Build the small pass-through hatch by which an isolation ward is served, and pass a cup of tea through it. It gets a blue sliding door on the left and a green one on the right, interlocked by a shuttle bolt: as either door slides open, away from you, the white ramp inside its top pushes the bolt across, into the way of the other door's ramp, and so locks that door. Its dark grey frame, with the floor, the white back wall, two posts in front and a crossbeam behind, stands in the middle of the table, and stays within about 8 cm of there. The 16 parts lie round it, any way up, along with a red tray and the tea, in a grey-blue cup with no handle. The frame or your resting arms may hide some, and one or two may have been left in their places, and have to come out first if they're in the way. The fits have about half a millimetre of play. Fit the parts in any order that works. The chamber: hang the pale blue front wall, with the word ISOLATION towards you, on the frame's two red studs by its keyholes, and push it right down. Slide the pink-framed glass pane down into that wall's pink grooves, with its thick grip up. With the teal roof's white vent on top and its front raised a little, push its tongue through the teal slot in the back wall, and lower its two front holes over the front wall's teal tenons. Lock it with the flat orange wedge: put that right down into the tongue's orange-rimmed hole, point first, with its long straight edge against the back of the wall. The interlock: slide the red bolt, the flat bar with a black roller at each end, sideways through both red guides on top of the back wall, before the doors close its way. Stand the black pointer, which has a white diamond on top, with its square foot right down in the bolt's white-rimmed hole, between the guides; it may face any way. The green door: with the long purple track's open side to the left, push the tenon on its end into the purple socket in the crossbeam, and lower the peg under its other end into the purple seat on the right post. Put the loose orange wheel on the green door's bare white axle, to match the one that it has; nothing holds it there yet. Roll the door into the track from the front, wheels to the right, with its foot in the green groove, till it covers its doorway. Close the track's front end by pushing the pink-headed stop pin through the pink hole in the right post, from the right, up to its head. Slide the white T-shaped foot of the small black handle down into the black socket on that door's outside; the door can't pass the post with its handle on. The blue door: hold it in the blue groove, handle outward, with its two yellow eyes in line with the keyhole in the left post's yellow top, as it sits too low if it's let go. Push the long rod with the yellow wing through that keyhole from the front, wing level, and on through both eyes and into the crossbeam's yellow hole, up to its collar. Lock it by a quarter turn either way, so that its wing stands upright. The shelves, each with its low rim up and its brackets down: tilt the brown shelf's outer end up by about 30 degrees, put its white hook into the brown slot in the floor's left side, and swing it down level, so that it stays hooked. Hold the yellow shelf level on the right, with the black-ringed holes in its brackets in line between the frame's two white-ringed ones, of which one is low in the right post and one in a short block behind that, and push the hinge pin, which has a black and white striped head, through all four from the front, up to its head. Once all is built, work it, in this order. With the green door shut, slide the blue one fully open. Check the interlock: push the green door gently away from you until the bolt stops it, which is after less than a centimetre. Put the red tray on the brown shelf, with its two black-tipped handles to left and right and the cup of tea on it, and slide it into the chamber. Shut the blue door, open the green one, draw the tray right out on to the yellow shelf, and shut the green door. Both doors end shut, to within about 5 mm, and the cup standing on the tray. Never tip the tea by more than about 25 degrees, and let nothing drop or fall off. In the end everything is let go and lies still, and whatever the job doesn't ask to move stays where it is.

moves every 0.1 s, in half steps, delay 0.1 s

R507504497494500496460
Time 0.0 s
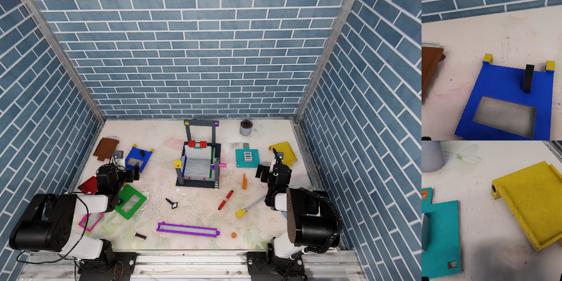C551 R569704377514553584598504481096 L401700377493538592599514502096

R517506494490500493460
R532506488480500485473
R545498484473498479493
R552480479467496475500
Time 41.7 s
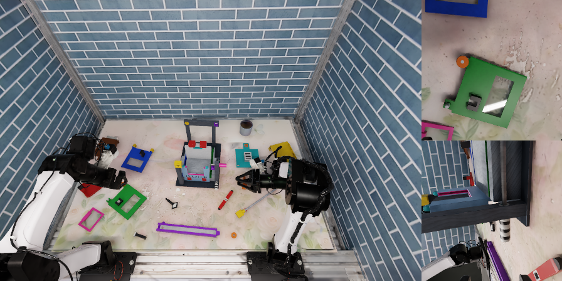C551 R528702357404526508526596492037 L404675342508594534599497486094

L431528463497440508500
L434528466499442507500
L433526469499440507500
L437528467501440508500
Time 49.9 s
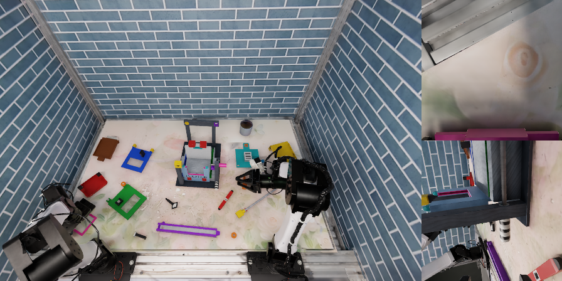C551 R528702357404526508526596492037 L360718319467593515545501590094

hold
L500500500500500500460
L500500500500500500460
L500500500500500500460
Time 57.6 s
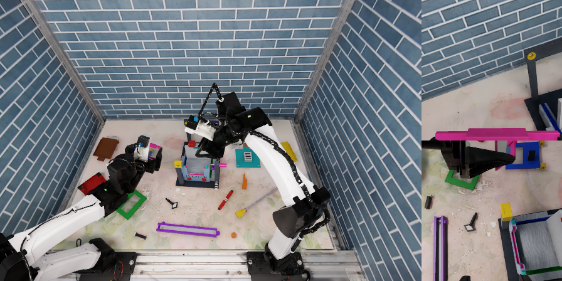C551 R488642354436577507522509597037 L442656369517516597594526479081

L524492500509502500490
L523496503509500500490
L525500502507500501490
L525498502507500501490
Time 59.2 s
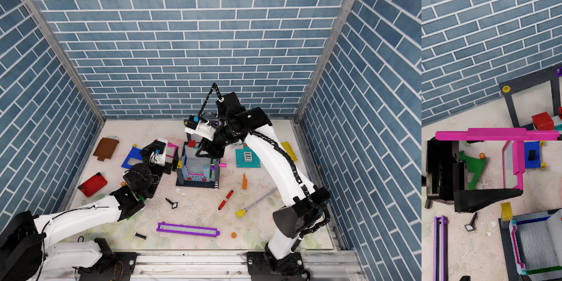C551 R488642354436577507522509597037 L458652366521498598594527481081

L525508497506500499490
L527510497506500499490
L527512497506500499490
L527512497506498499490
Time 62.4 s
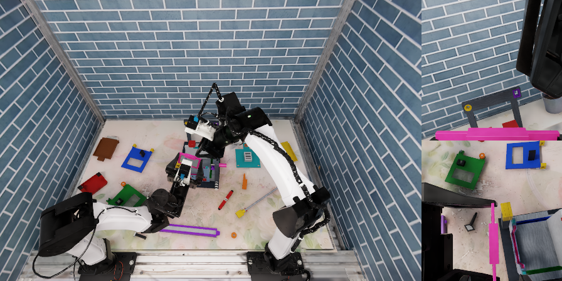C551 R488642354436577507522509597037 L480655353525480595595524480081

L504504500
hold
hold
hold
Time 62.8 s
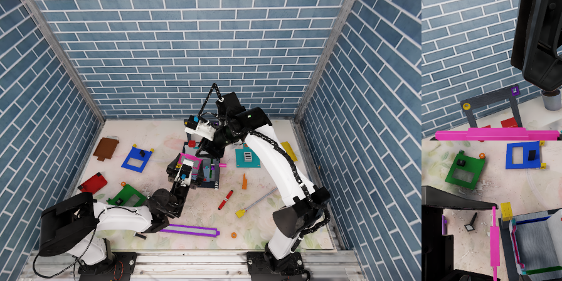C551 R488642354436577507522509597037 L480655353526481595594526479081

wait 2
R490510502
R480520505
R466534507498500501500
R462546508
R464546512
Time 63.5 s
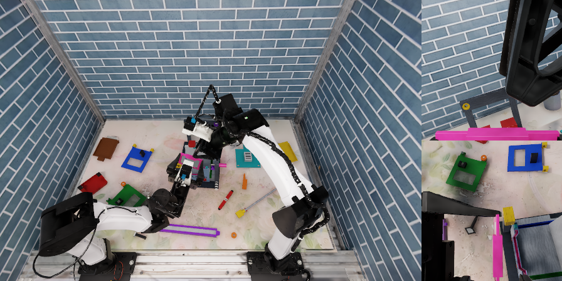C551 R484645353436576506520509597037 L480655353526481595594526479081

R476534515
R478528514
R482526513
R480528509
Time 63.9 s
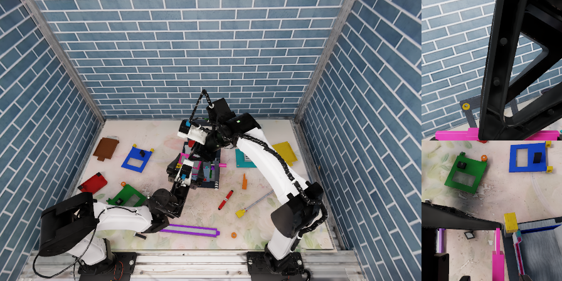C551 R480648354436576506521509597037 L480655353526481595594526479081

R482528508
R486526508
R488526508
R487526506
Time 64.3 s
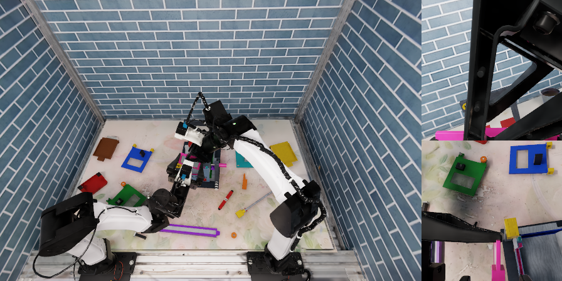C551 R478650355435576506521509597037 L480655353526481595594526479081

R485526507
R489524505
R494520505
R497518503
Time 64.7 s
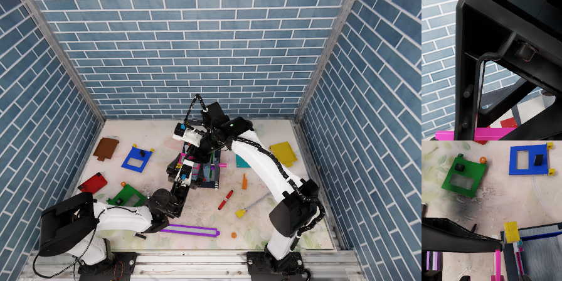C551 R477652355435576507521509597037 L480655353526481595594526479081

R497516503
R499516503
R499516503
R499514503
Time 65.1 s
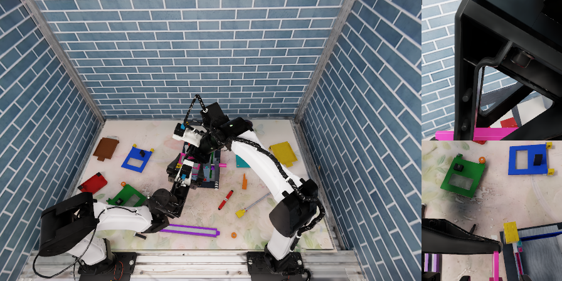C551 R477653355436576507521509597037 L480655353526481595594526479081

R498508501
hold
hold
hold
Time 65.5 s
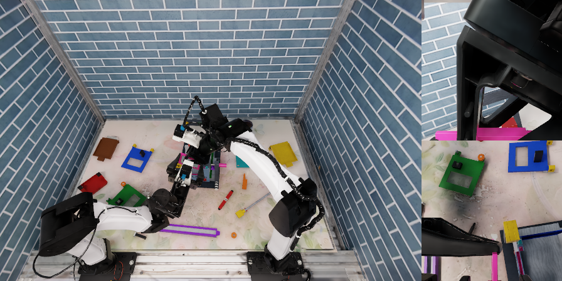C551 R476654356436577507522510597037 L480655353526481595594526479081

hold
R502498499498500501462
R502500499498500501462
R502500499498500501484
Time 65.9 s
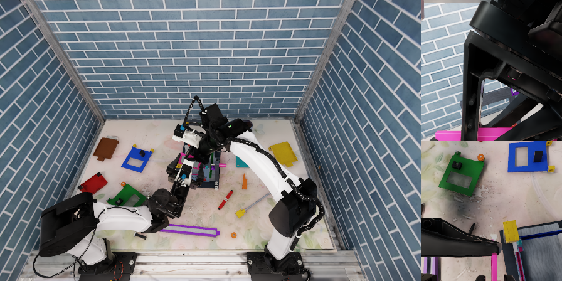C551 R476654356436577507522510597009 L480655354526481595594526479081

R500500500500500500492
R500500500500500500492
R500498500500500500492
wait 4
L500498500501500497515
L500498500501500497515
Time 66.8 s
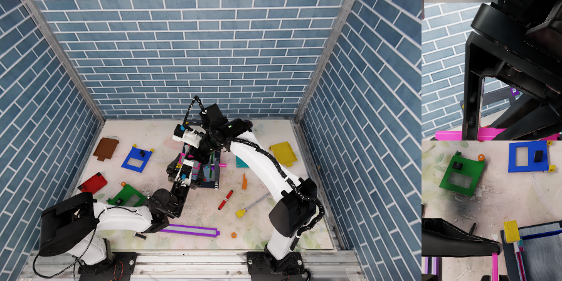C551 R476654356436577507522510597009 L480655353526480594595525479088

L500498500501500497513
hold
L503506501
L503506501
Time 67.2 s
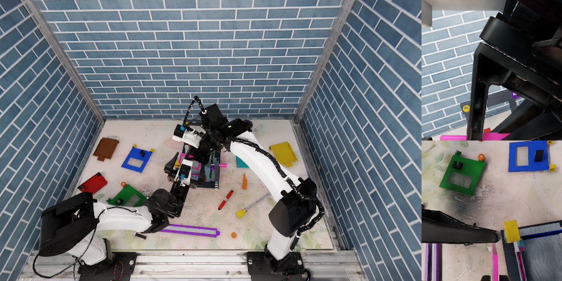C551 R476654356436577506522510597009 L480654353526479594595524479094

L498510486
L494512472
L486518445
L474524424
L471516436
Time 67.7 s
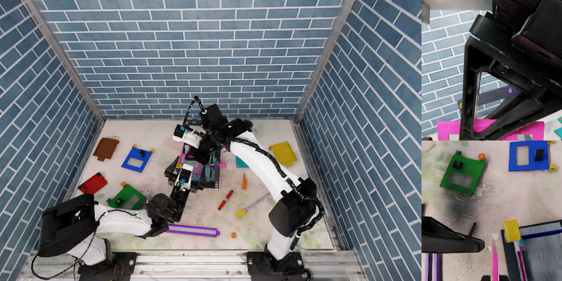C551 R476654355436577506522511597009 L481657346528480594594525477094

L461514443493502490500
L456522447487506482500
L459536468479512472500
L474542492474516466500
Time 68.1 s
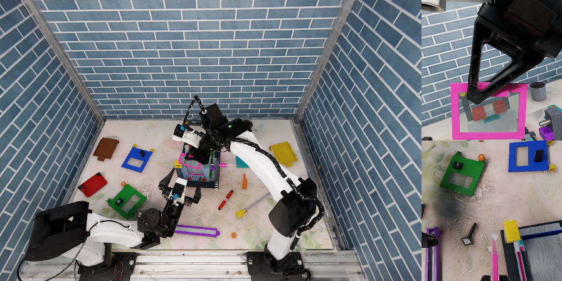C551 R476654356436577506522510597009 L476659337532482593595515471094

R505508506503498497491 L484552514467518467500
R512516512506498493491 L489564520464522468500
R520526511510498489491 L491570515462522469500
R530534508511498486491 L493576508457522469500
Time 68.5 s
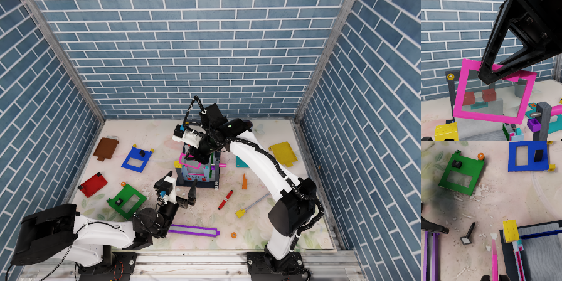C551 R477655356438578508521507597009 L473665340536490593593492464094

R535538504510496482491 L491580500456522470500
R535538500507496481491 L486580498454518470500
R522526501508494483491 L481582493454516470500
R510526502503492481491 L480582489455512472500
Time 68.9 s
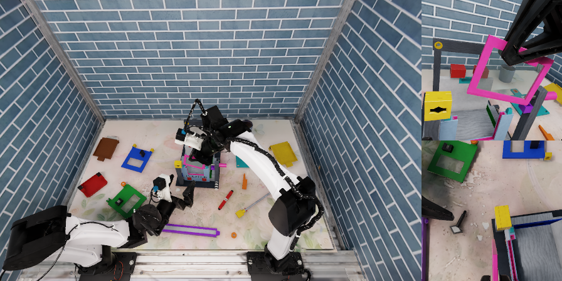C551 R480659357443582509520503598009 L471673341541500591587472460094

R501526508501490482491 L481572487460510479500
R494526516501490482491 L482558489467506484500
R495526513500490485491 L485540491478504490500
R495522509501492487491 L487532495486502498500
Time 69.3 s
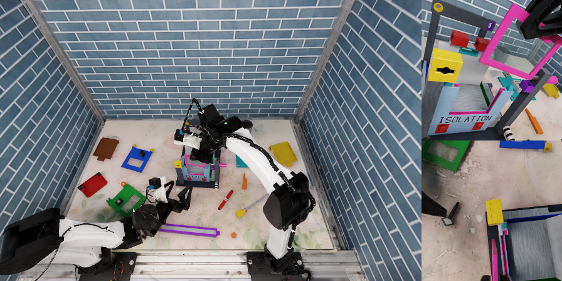C551 R479662361449586508517501599009 L470679340546509589582456462094

R495520509499492487491 L488528497490500502500
R495520509500492489491 L488524497493500503500
R493522510500492489491 L488520497495500504500
R496526506500492489491 L488518499
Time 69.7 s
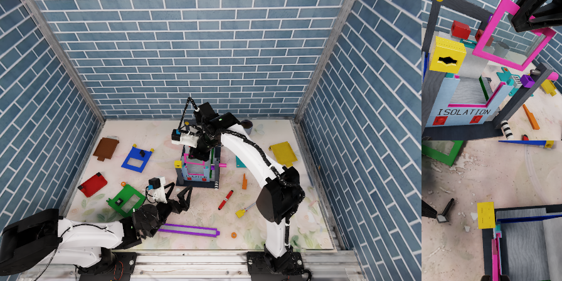C551 R478664363453588507514500599009 L470681339546511588581454463094

R496526506500492489491 L488514499
R496528506500492491491 L494508501
R497528503499494492491 L497504499
R498526501499494494491
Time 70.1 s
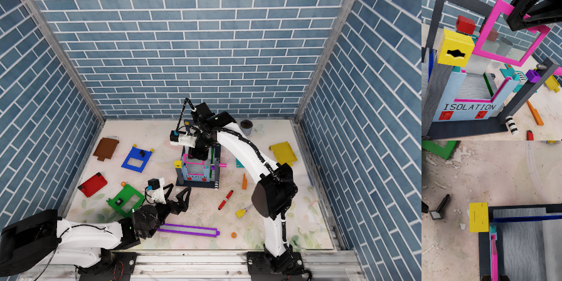C551 R477668365456590506511499599009 L468682339546513588582455464094

R499518498500496496491
R498518496
R500520496
R500526496
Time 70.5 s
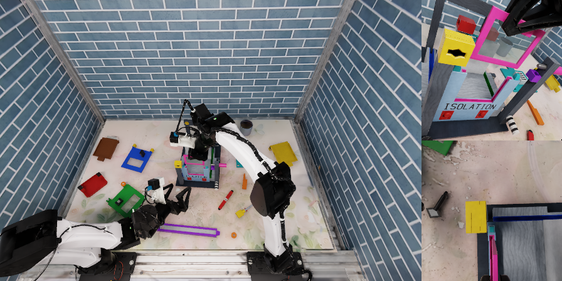C551 R477669365456590506511499599009 L468682339546513588582455464094

R502530495
R502520495
R500512496
R500506496
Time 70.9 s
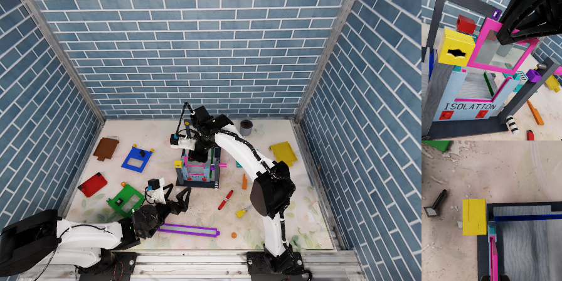C551 R477672365457590505511499599009 L468682339546513588582455464094

R502506495
R501508493
R501508493
R503506492
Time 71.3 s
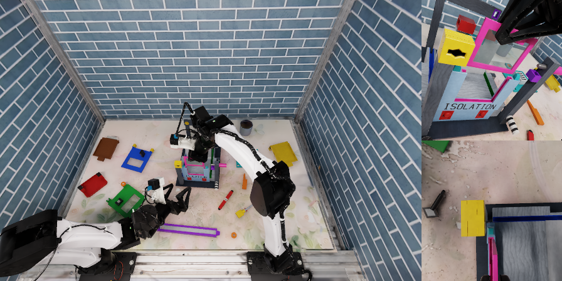C551 R477673365457590505510499599009 L468682339546513588582455464094

R502500495
R501496497
R501492497
R501492497
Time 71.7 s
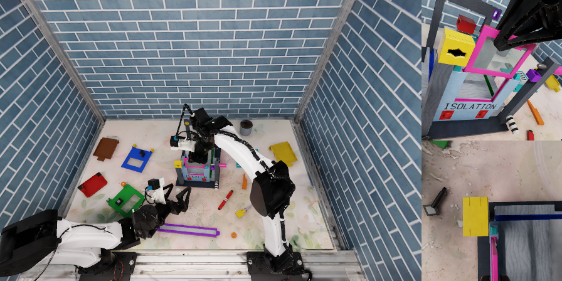C551 R477674365458591504510500600009 L468683339546513588582455464094

R501492497
R502490499
R502492499
R500496500
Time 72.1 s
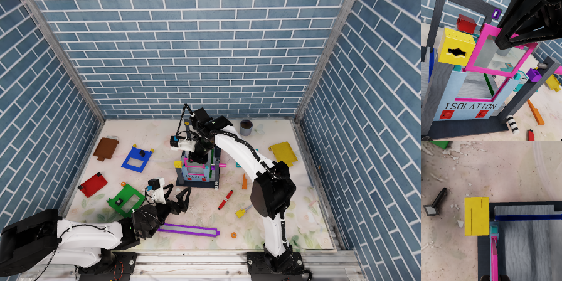C551 R477673365458590505509499600009 L468683339546513588582455464094

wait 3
R502498504
R503496507496502502491
R503496507
R500496504
R500502504
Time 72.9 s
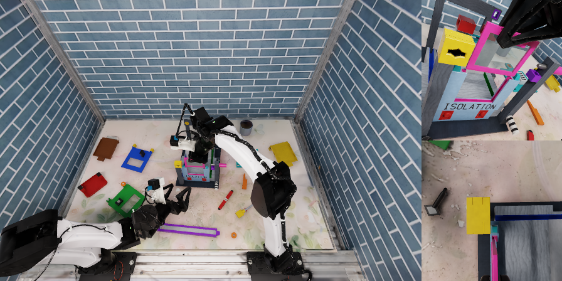C551 R477673365457590505509499600009 L468682339546513588582455464094

R500508504
R500510504
R500514504
R500518504
R500520504
R499518503
R499514503
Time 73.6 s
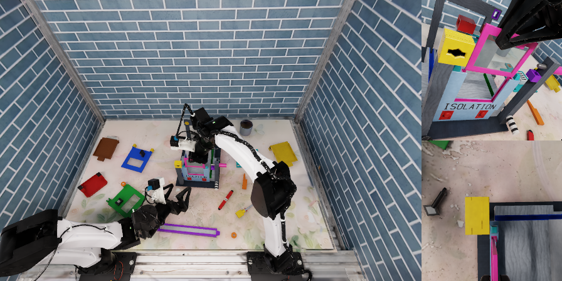C551 R477674365458590505509499600009 L468683339546513588582455464094

R499512503
R501512502
R501512502
R501510502
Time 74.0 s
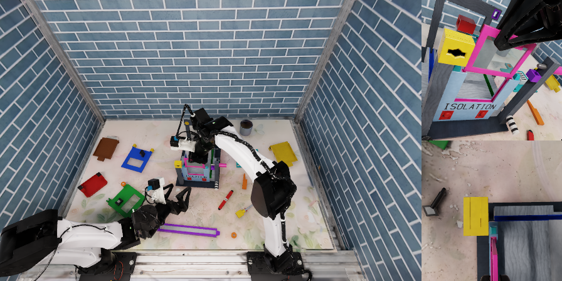C551 R477674365457590505510499600009 L468683339546513588582455464094

R499506503
R500506500
R500506500
R500506500
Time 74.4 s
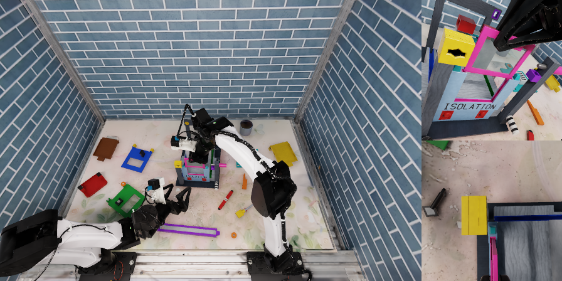C551 R477675365457590504510500600009 L468683339546513588582455464094

R500504500
hold
R500504500
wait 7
R500514500
R498524501
R498536501
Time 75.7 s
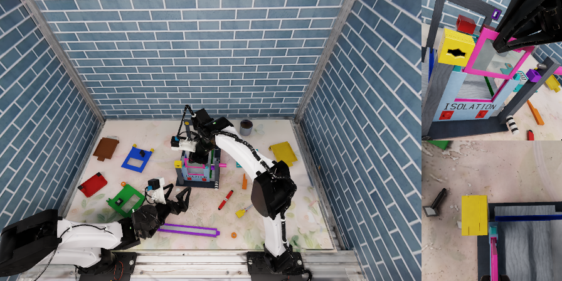C551 R477676365457590504510501600009 L468683339546513588582455464094

R499538503
R499540503
R500538504
R499536503
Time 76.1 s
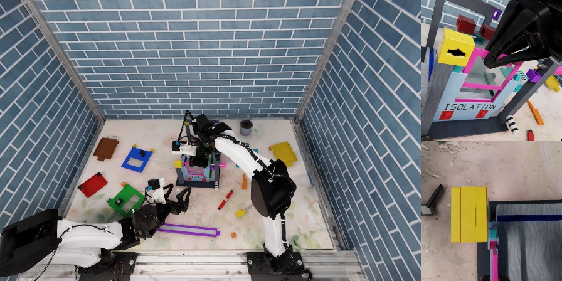C551 R477683365457590503509501600009 L468683339546513588582455464094

R501530502
R500524500
R500512500
R500510500
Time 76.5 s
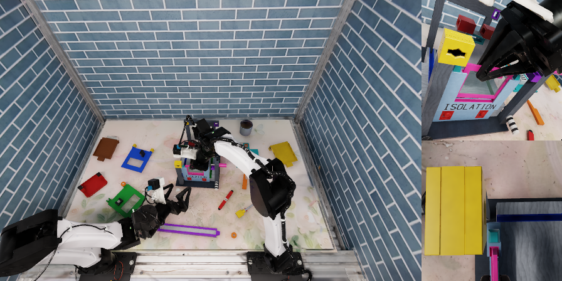C551 R477688365457590503509501600009 L468683339546513588582455464094

R500510500
R500514500
R500514500
R500514500
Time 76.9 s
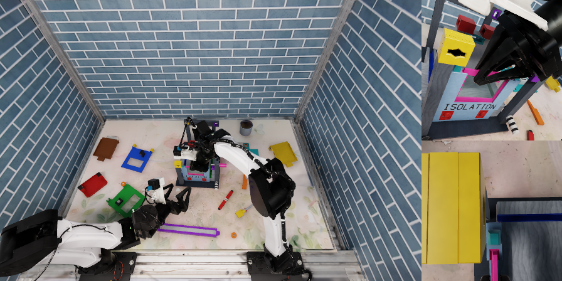C551 R477690365457590503509501600009 L468683339546513588582455464094

R500510500
R500508500
R500504500
R500504500
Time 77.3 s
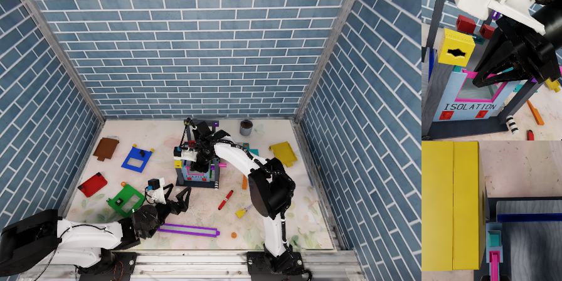C551 R477691365456590504510501600009 L468683339546513588582455464094

R500504500
R500504500
R500504500
R500504500
R500504500
R500504500
R500504500
R500504500
R500504500
R500504500501500497515
R500504500501500497515
R502504499501500497512
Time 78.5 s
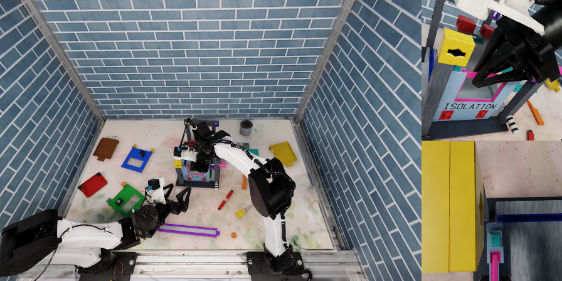C551 R477692365457590504510501600023 L468683339546513588582455464094

hold
R501498502
hold
R509482500 L489492514502504504500
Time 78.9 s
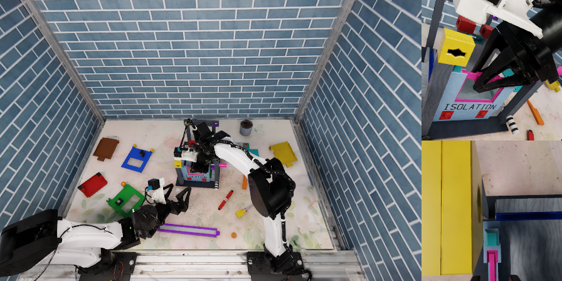C551 R477692365457590504510500599023 L468683339546513588582455464094

R517468499 L478486525502508505500
R525448497 L455472527507514510500
R532426499 L442462517510522513500
R535416500 L446466507510526517500
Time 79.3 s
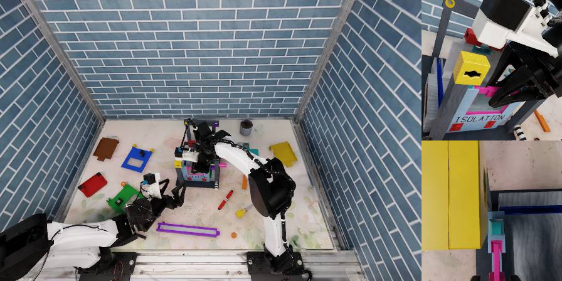C551 R480690365459591502511502599023 L461677345547510588582457461094

R546406495505498506500 L446478496511530524500
R552396489507496510500 L449494488509534529500
R558390487508498512500 L442502484508534532500
R563392485508496514500 L444500479509534533500
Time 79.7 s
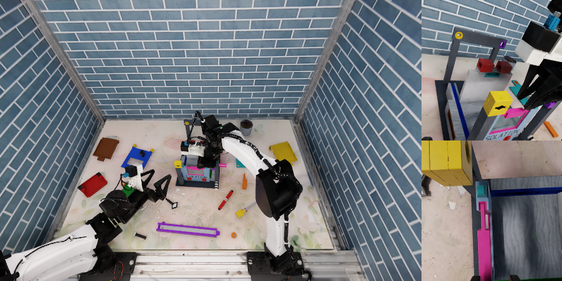C551 R488681367459591504513501599023 L447669347552504585582467452094

R563398480509496516500 L449500475509536533500
R567406478509496516500 L452494471510538531500
R571418488508494514540 L455478474510538526500
R575430497509494511540 L461458476514538520500
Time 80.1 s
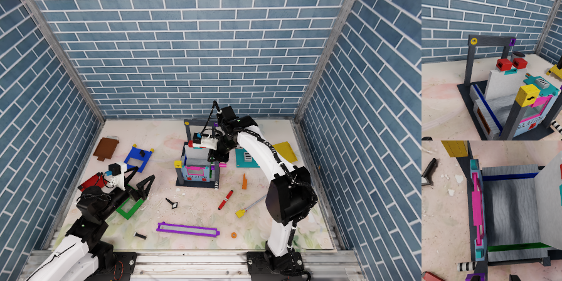C551 R501670367455589509516498599052 L431667348557508582582483445094

R575438506509492509533 L462444475516538517500
R572454514510490507512 L465444476518538511500
R567464522509488505506 L464450479517536508500
R563484528505488502500 L467452480519536507500
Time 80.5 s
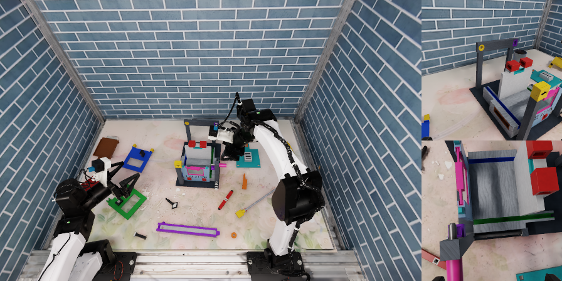C551 R515665373454588514516493598074 L420661348563507577578491438094

R541496517501488502500 L486458480515530504500
R539508518498488501500 L499460474518528505500
R540508521499488503500 L504460470518522505500
R551510536501488502500 L495460469518518505500
